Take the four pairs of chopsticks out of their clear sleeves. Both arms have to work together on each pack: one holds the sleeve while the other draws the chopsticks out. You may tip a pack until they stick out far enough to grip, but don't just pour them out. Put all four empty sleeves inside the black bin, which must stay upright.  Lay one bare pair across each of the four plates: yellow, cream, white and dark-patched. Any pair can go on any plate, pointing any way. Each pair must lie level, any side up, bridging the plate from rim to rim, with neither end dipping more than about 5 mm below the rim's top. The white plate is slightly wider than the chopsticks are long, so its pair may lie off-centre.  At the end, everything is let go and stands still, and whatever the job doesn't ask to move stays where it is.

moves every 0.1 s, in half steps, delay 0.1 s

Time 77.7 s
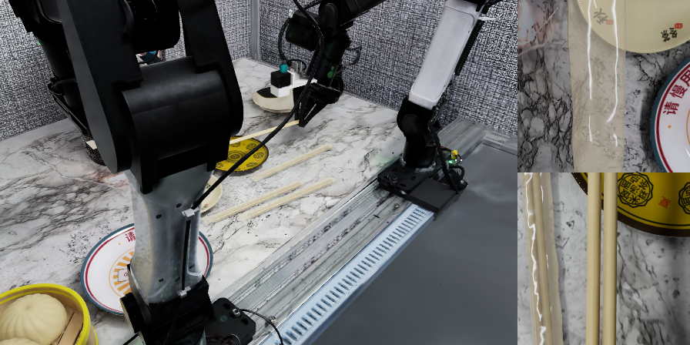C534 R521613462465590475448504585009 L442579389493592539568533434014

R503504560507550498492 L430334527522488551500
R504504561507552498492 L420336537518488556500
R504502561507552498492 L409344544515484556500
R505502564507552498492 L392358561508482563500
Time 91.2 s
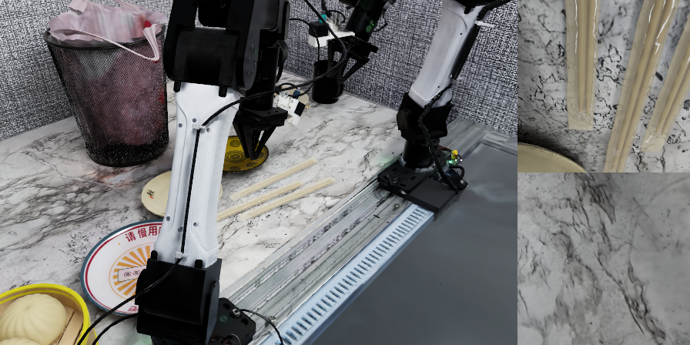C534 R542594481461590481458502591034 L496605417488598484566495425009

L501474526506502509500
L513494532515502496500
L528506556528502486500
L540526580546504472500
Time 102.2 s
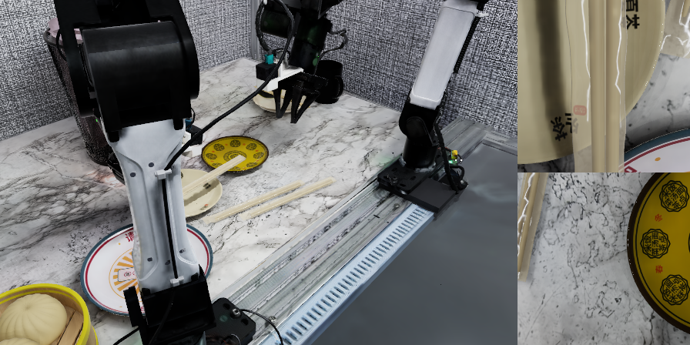C534 R512602448474591467429505570034 L458614391516597516571500429014

R489492502 L504492501
R496498502 L503496500
R499498502
hold
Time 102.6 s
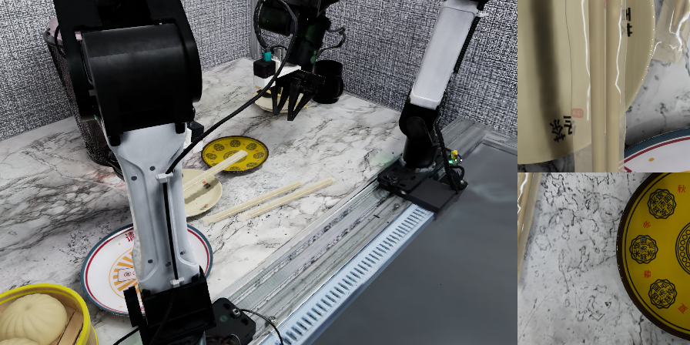C534 R511601448472590468428503570034 L459613391518597517570500429014

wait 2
L489500482487502510500
L479502464474506521500
L474494455463510532500
L468484456456512542500
L476468462451512548500
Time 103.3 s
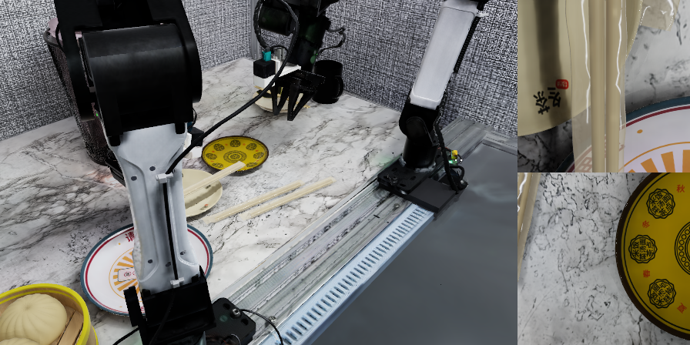C534 R511601448472590468428503570034 L458612387511599508569498428014

L482460461444508551500
L493438470445502554500
L498422479446498555500
L507418498455498554500
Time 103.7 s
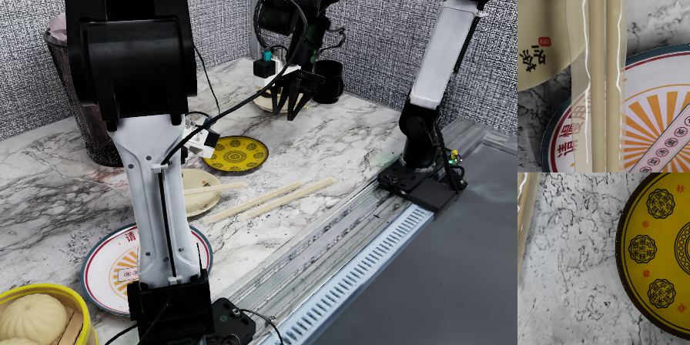C534 R511601448472590468428503570034 L459605386490599487564497423014

L512422511461498548500
L514448525474502535500
L515470536488506523500
L506488519491506516500
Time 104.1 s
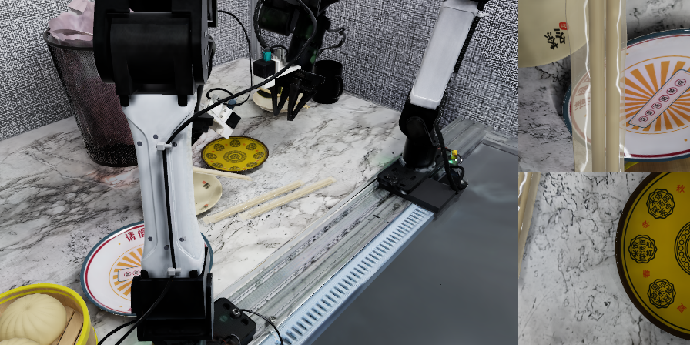C534 R511601448472590468428503570034 L464594393474594477563498422014

L495494506492504514500
L490498497490502513500
L488500499492502511500
L490500500494502511500
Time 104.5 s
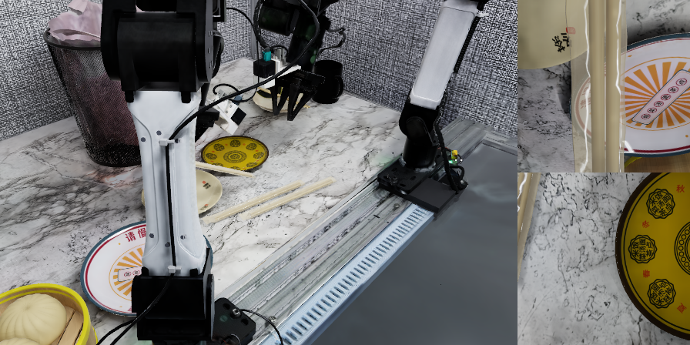C534 R511601448472590468428503570034 L465593394472593476562498422014

L490500503494502511500
L493500502496502509500
L496500502497502508500
hold
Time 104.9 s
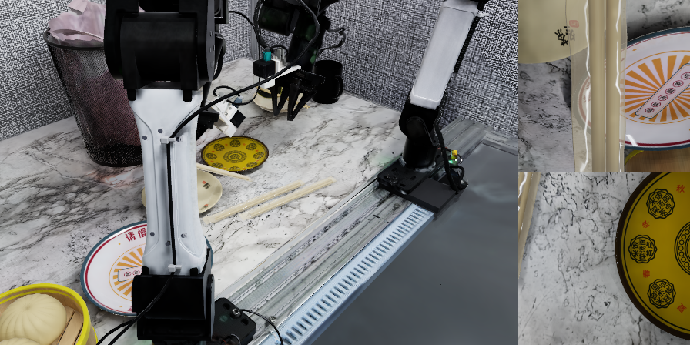C534 R511601448472590468428503570034 L464593395468591474562499421014

hold
hold
hold
hold
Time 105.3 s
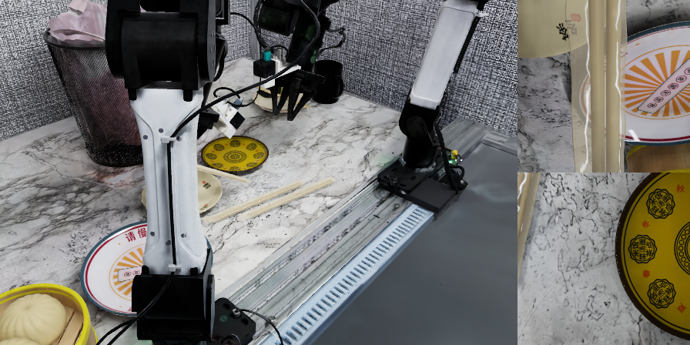C534 R511601448472590468428502570034 L464593395467591474561500421014

hold
R517498508 L523510522511498486500
R534496518500502497500 L547522548520498473500
R552492534500508497500 L576532579537500458500
R567492548498512496500 L598540603546502445500
R562498541496512495500 L613544620556504439500
R551504528496510495500 L618544629559504434500
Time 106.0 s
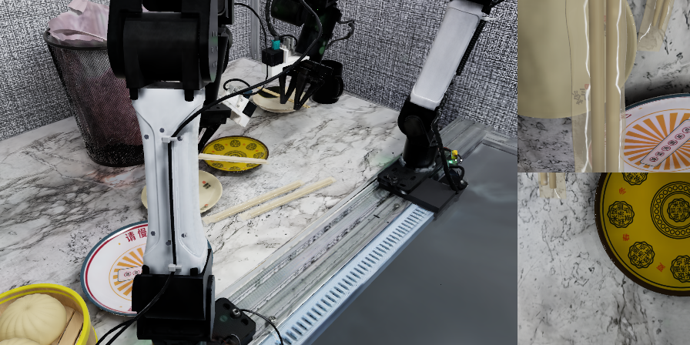C534 R515598456467590473434499575034 L472597404482598488562502422014

R532510507494504495500 L615554624560506437500
R521512496495502496500 L610558620560506437500
R516514489494500495500 L592578597546504452500
R514514488494498495500 L580590583536502465500
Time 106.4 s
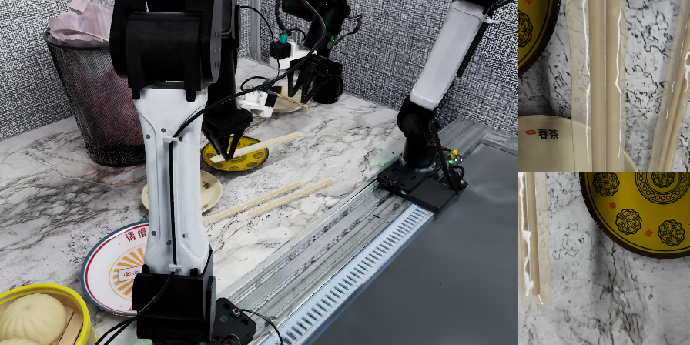C534 R519597460466591474438499578034 L486607417507599509562503421014

R514512488495498496500 L556594552520502480500
R514512488495500496500 L536594525507502488500
R514512488495500496500 L519568504502502491500
R510510490495500496500 L512546497499502492500
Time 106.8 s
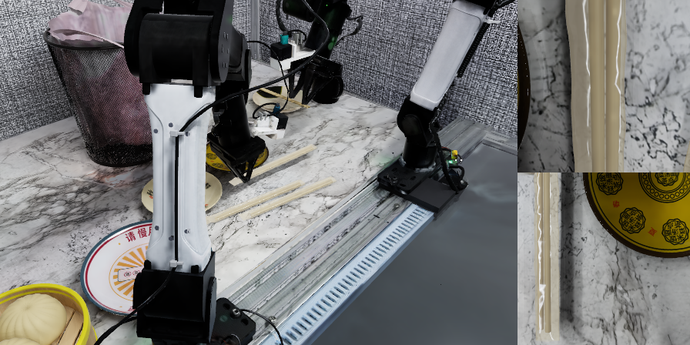C534 R519598460467591474438500578034 L492623420513598512561502421014

R505506494 L511524498502502491500
R504502495 L512512504504502491500
R502502497 L514508505504502491500
L514508505504502491500
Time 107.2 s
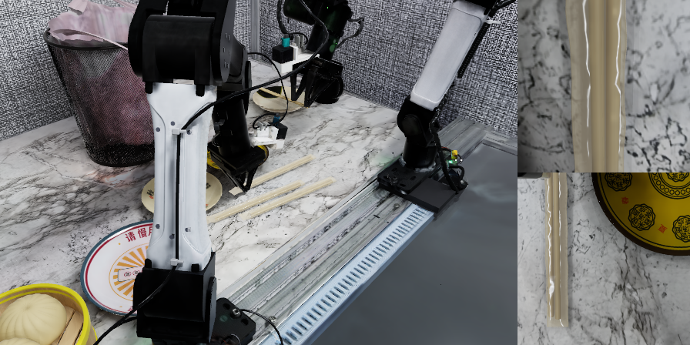C534 R520599459468591473438501578034 L492626419513599511561501421014

L514506505504502491500
L514506505504502491500
L510506503503502492500
L508504503
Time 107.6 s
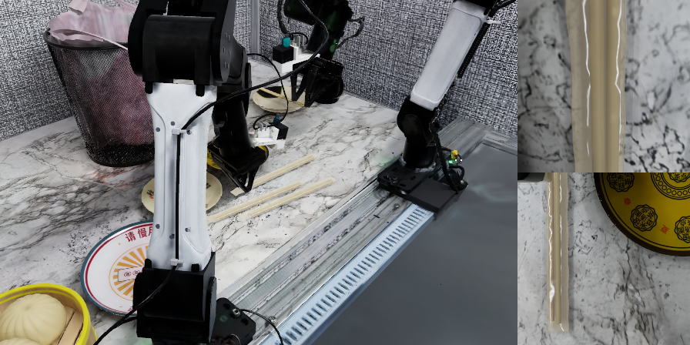C534 R521599459468591473438502578034 L493627420515598512561500421014

L503502502
hold
hold
hold
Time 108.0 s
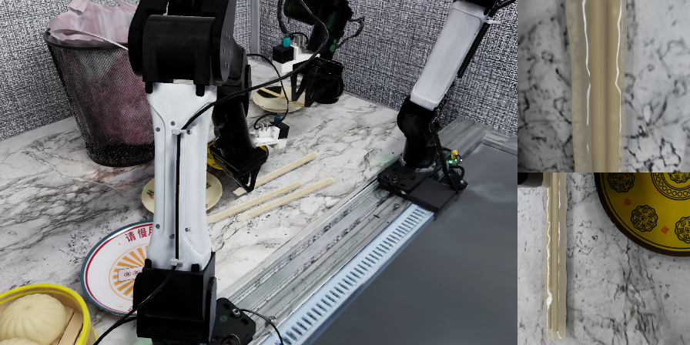C534 R521598459468591472438502578034 L494627420517598513561500421014

L499502492496500502520
L498502486493502502520
L499480482494504501513
L498458479493508500500
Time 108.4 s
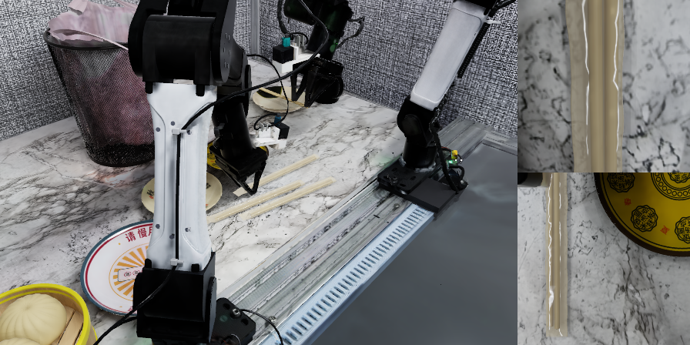C534 R521598459468591472438502578034 L494627420517598512561499421033

L490438450500514497500
L484416428509518494500
L473420400515516494500
L465442386514510495500
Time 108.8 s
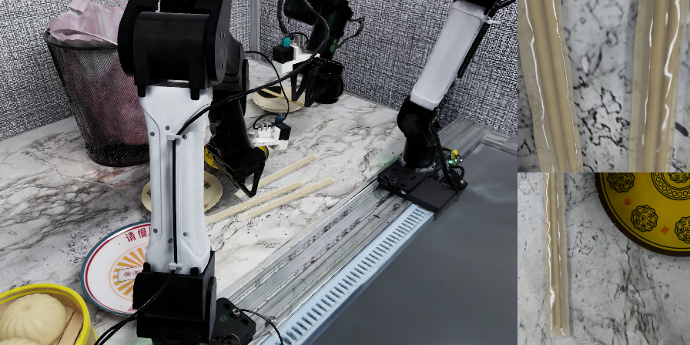C534 R521598459468591472438502578034 L493621411519598510555497417034

L468472403506504499500
L475488426503500500500
L487488468
L491488486
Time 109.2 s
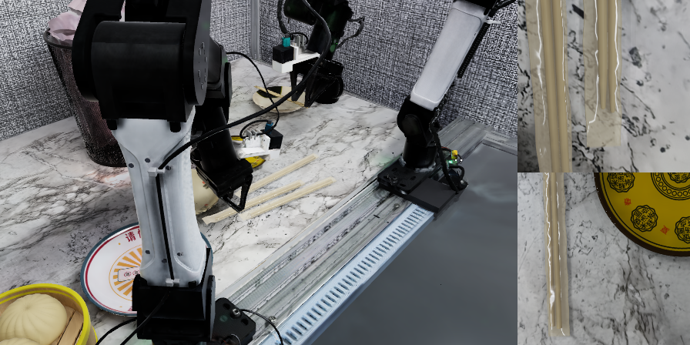C534 R521598459468591472438502578034 L489618395521597511554498416034

L496484499
L496484502
L496484502
L496484502
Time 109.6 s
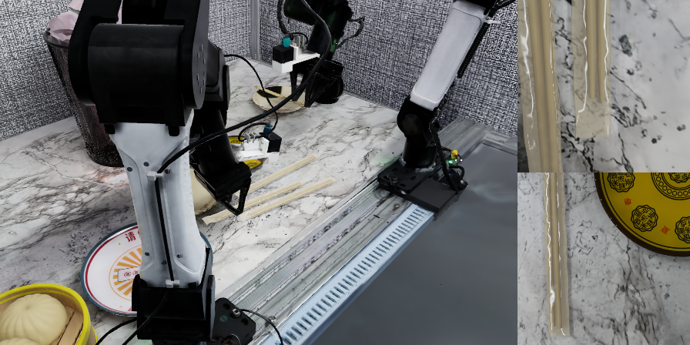C534 R521599459468591472438502578034 L488618394521597511554498416034

L497486500
L498492499
hold
hold
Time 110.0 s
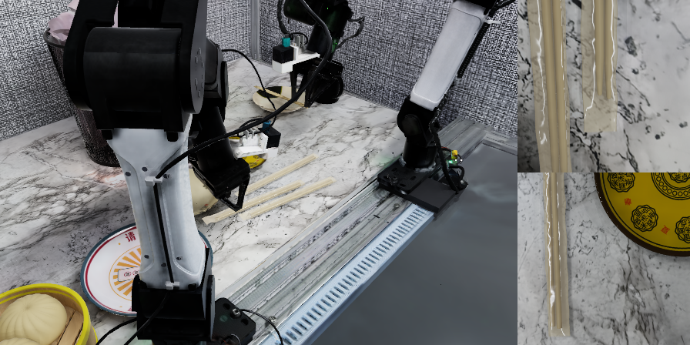C534 R521599459468591472438502578034 L488616395521597514554500416034

hold
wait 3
L504508508504500501500
L506514515510500500500
L508532513510500500500
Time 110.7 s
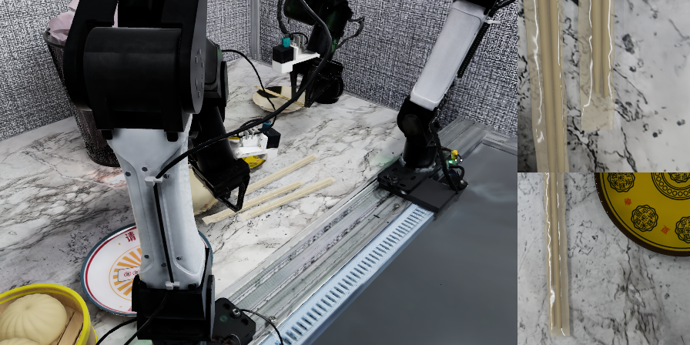C534 R521599459468591472438502578034 L488616394521597514554500416034

L508546509507500500500
L506550505
L505550504502500501500
L504542498497500500500
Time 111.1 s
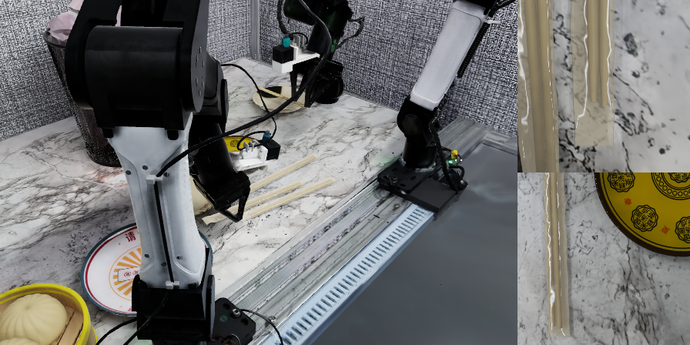C534 R521599459468591472438502578034 L488622394521596516554502416034

L504534495494500501500
L505524496
L504518498
L504514498
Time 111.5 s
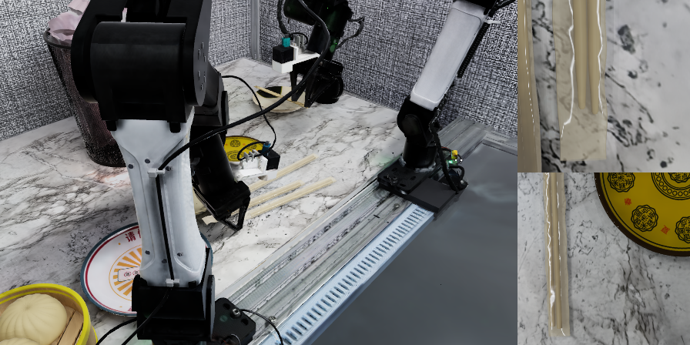C534 R521599459468591472438502578034 L488626393521597514554500416034

L506512499
L504512498
L504512498
L504510498
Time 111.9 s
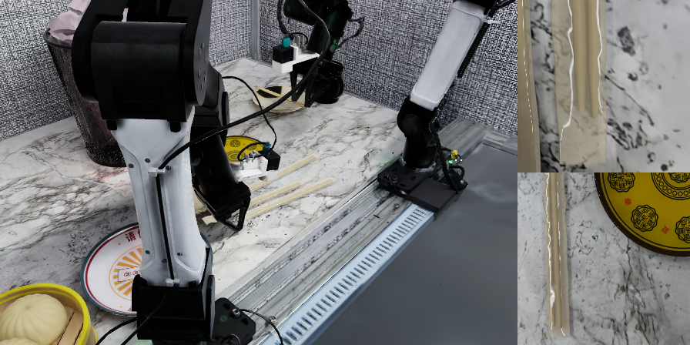C534 R521599459468591472438502578034 L488626393521597514554500416034

L503506500
hold
hold
hold
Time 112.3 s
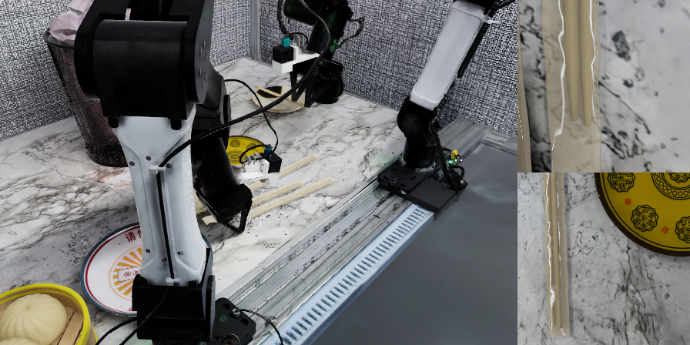C534 R521599459468591472438502578034 L489627393521597513554500416034

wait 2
L496500505
L494500508
L495500514
L496498519502498501500
L506498525502496501500
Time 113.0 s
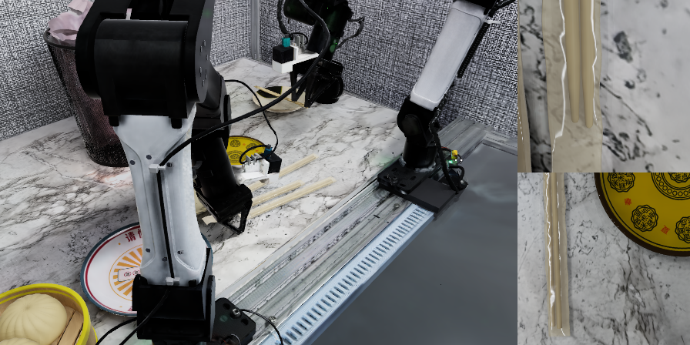C534 R521599459468591472438502578034 L489628393521597513554499416034

L515498526
L526498532
L536500535
L535500534
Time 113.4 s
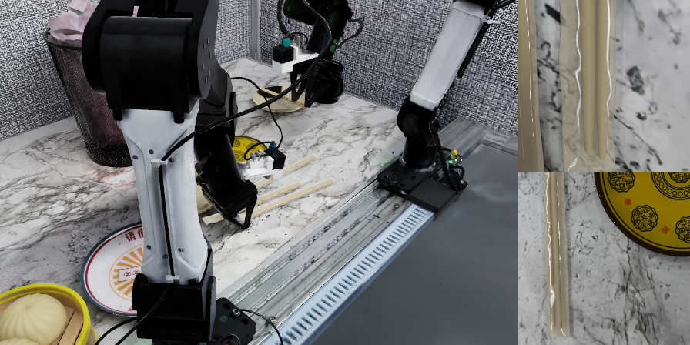C534 R521599459468591472438502578034 L492628396521597513555499416034

L528500529502500501500
L517500520
L509500514
L504500511
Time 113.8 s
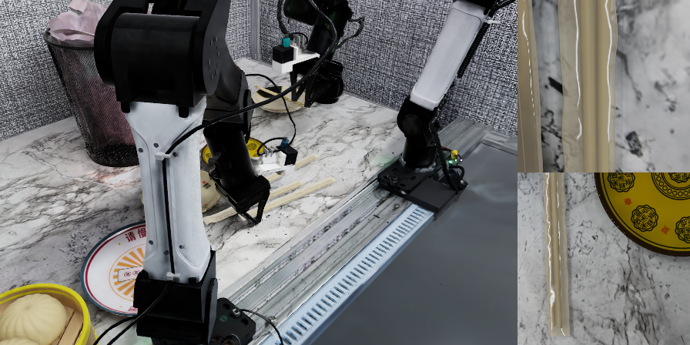C534 R521599459468591472438502578034 L496628399521597513554499416034

L503500510
L501500508
L501500508
L501500508
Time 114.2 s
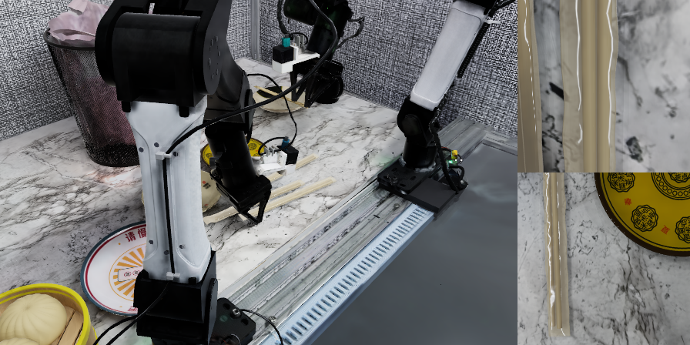C534 R521599459468591472438502578034 L497628399521597513555499416034

L500500507
L499500504
hold
hold
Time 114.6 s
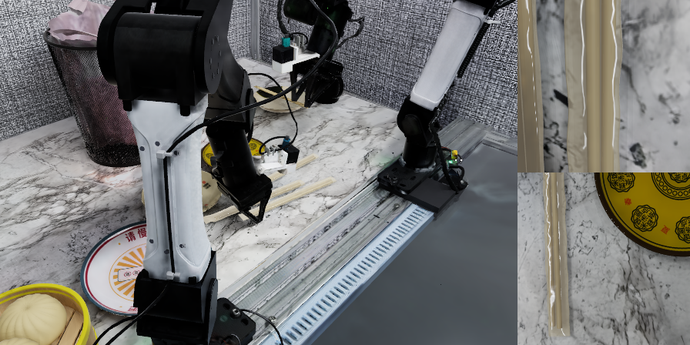C534 R521599459468591472438502578034 L497628400521597513555499416034

L498500503502502501476
L498500503502502501476
L498500499500502500487
L498500496
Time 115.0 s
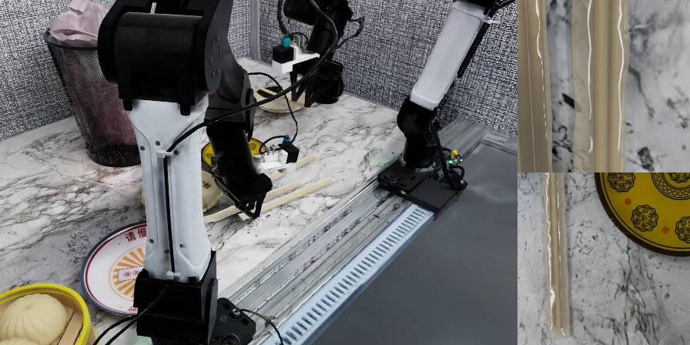C534 R521599459468591472438502578034 L497628401521597514555501416014

L498500496
L498500496
L497502490494502501505
L496502485493500502500
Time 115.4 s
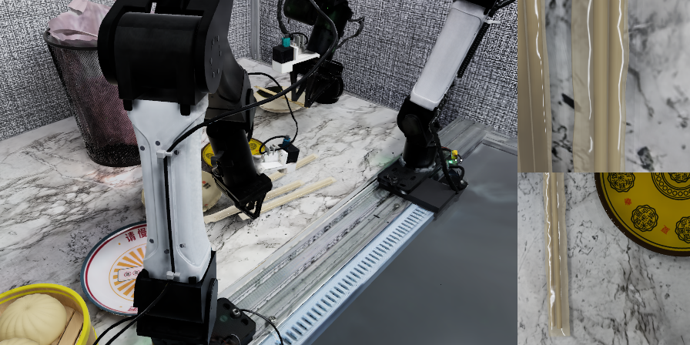C534 R521599459468591472438502578034 L497628401521597514554501416014

L488494463481498508500
L478484443472496517500
L461446428459496534500
L450412420450496550500
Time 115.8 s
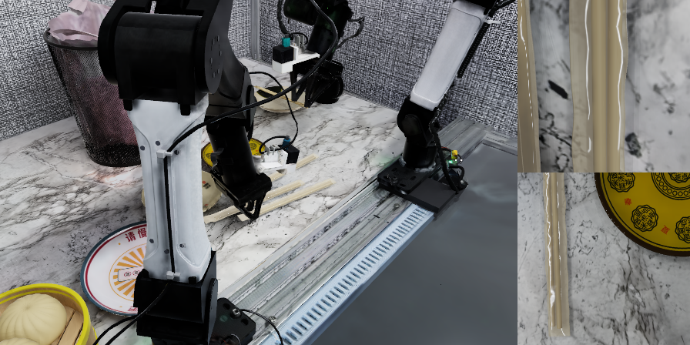C534 R521599459468591472438502578034 L496626399518598509554497416014

L448380433452498561500
L450366443454498565500
L465384466464498555500
L475406484472498547500
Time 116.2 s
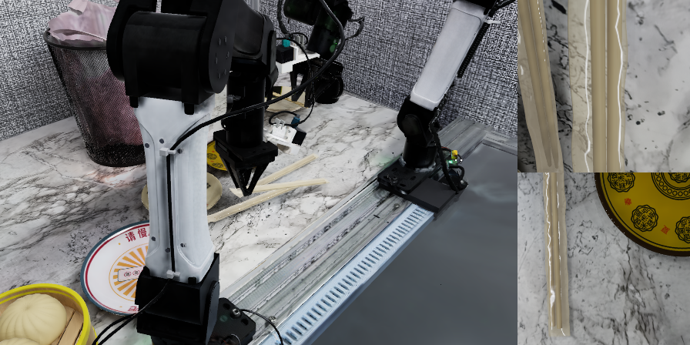C534 R521599459468591472438502578034 L493609397494600493553497415014

L487446498486498529500
L498472509496498515500
L508496519507498500500
L518508533516500489500
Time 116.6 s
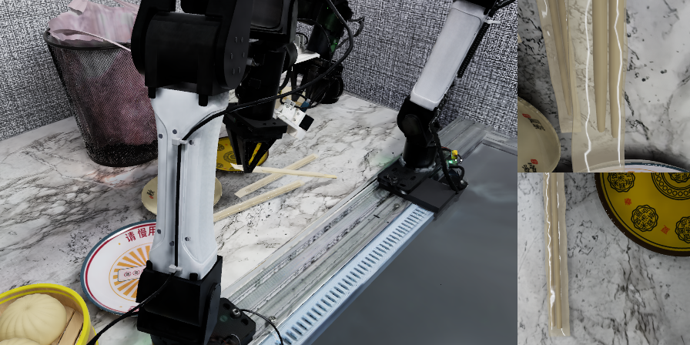C534 R521599459468591472438502578034 L494601399482598488553499415014

L526528545529502474500
L532546551536506462500
L528558536538508453500
L521550536543508450500
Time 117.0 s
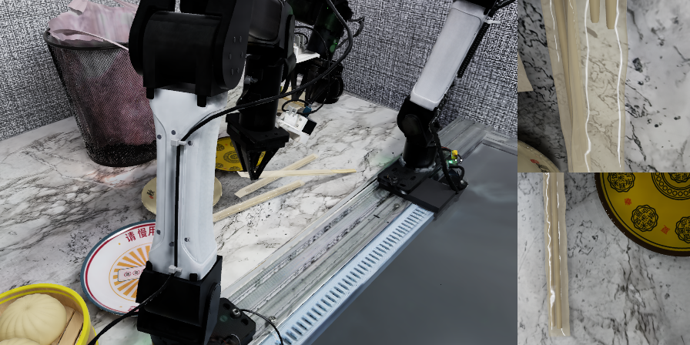C534 R521599459468591472438502578034 L496608402492600496551501414014

R499500502 L492538511538506453500
R496500502500502503500 L466528495531506456500
R480502493500500503500 L421500476524498465500
R465504484502498504500 L387480460516492472500
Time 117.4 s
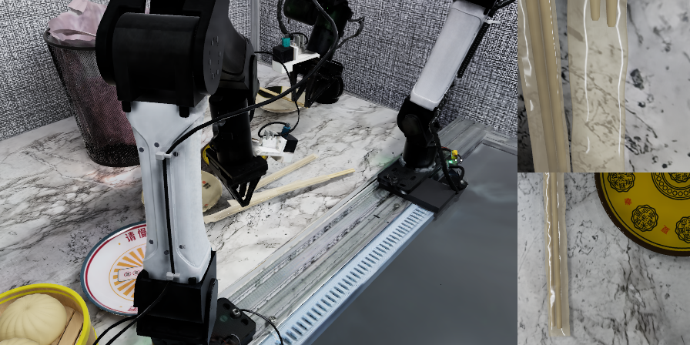C534 R520599459468591472438502578034 L490619398511599504552498415014

R449508464500490503500 L368458463516484479500
R437510448500484503500 L362450467515480484500
R446508449502484501500 L394464475512480491500
R457502460502486501500 L421476486508480496500
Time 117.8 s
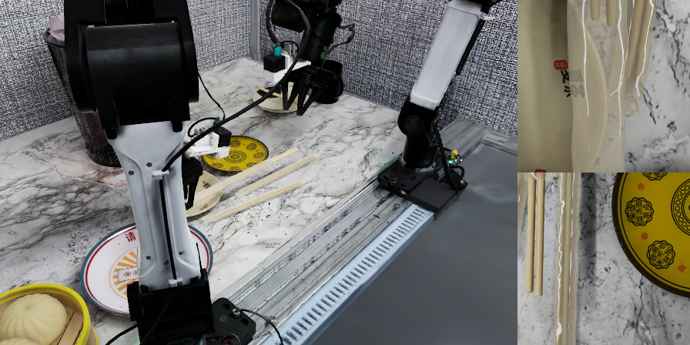C534 R515601452472591468431504573034 L466615392517598513566499425014

R469494484504494505500 L466480499508490496500
R477492498504500505500 L487480508510496497500
R483492502504502505500 L498480509508500496500
R486492502 L503482510508500496500
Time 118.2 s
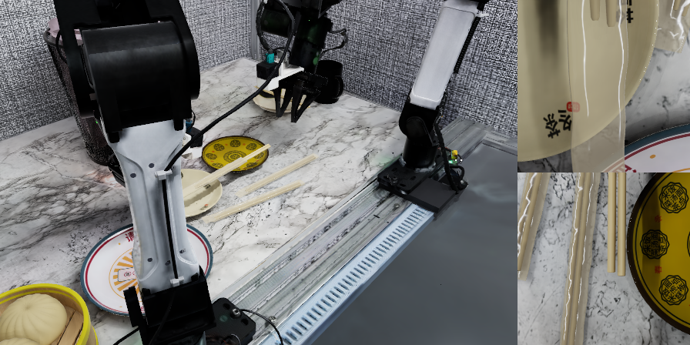C534 R512602448474590467428504569034 L458615390516598514570499429014

R486492502 L503482510508500496500
R486492502 L503482510508498496500
R488492503 L501484508507498498500
R492494504 L501486506
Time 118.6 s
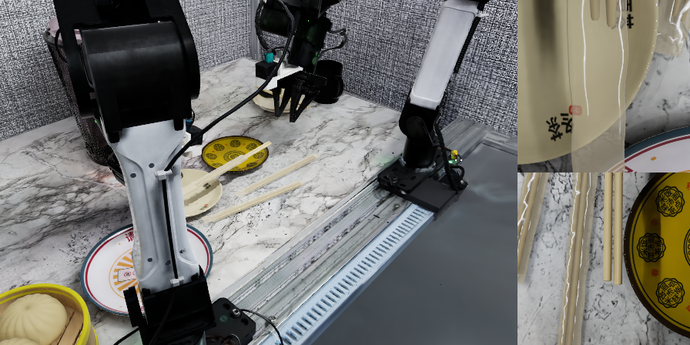C534 R511602448473590467428503569034 L459614391517597516570499429014

R496498502 L500490503
L500494500
hold
hold
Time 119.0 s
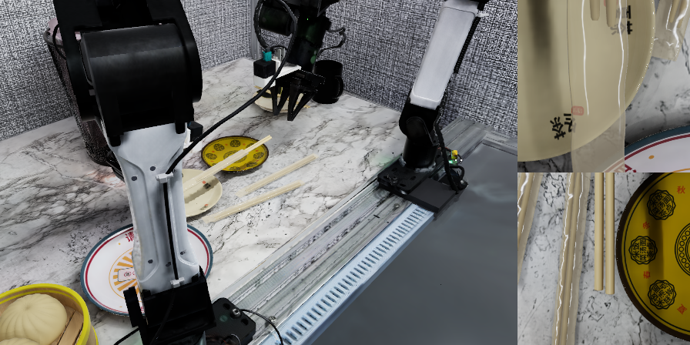C534 R511601448472590468428502570034 L459613391518597517570499429014

hold
R482502497502506501500
R466504492503512502500
R450518477506512502500
R442530467506508502500
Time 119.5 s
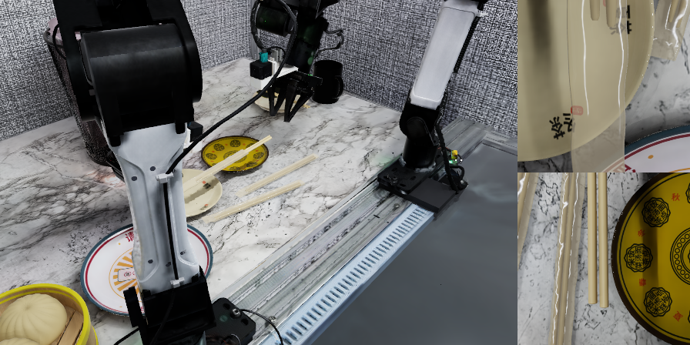C534 R508602446471591470429501571034 L459613391518597517570499429014

R457544470506504499500
R476550479504500498500
R500548493501502496500
R519548494499500492500
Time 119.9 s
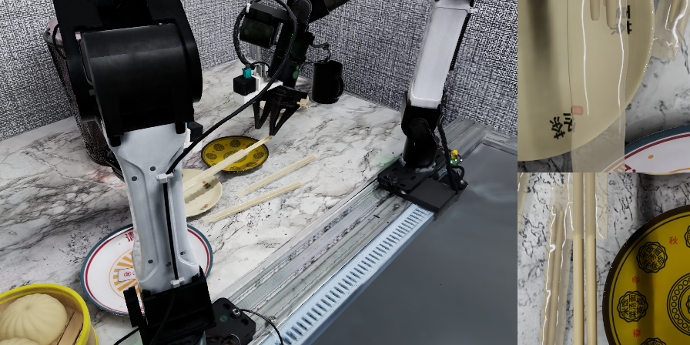C534 R501606441471591472429499570034 L459613391518597517570499429014

R520536497499500492500
R514524498499500494500
R511518498
R511516498
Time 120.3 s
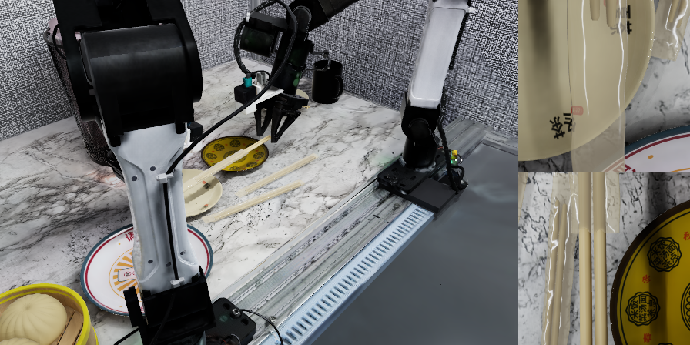C534 R502610441472592472429500570034 L459613391518597517571499429014

R512518497
R514518498
R512514497
R506508499
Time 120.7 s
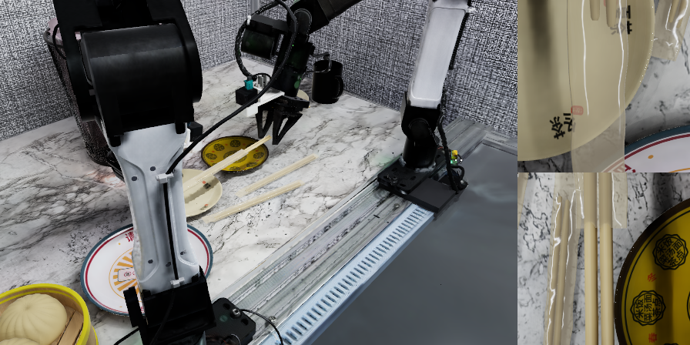C534 R503611441473592471429501571034 L459613391518597517571499429014

hold
R501502498498498499466
R503502500498498499466
R509500502498496499486 L498500499500504500500
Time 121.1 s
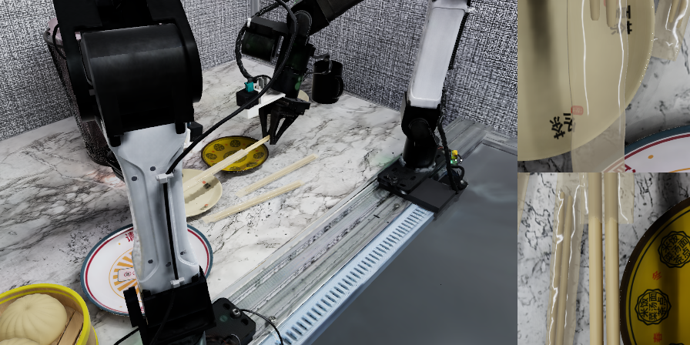C534 R504612440474592471429502571011 L459613391518597517571499429014

R514500505498494499492 L496502495
R525500514498492499492 L491502488
R534498518498490499492 L488502483500506500500
R547496528498490499492 L484502478500508500500
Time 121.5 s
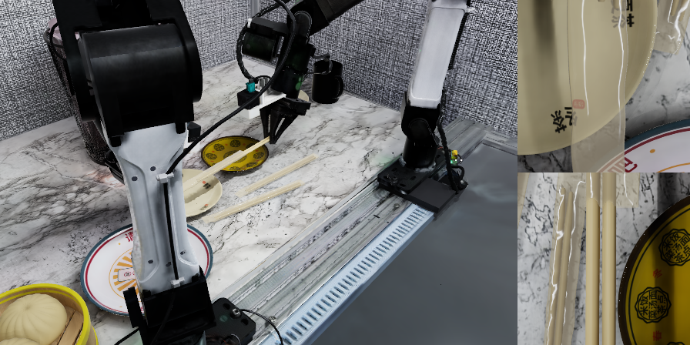C534 R504612441474592471428502569009 L458613390518597517571499429014

R558492533500490497492 L482504471500510500500
R566490539500490497492 L480504467500508500500
R569490542500492497492 L480506463500506497500
R564492535500494497492 L485510464
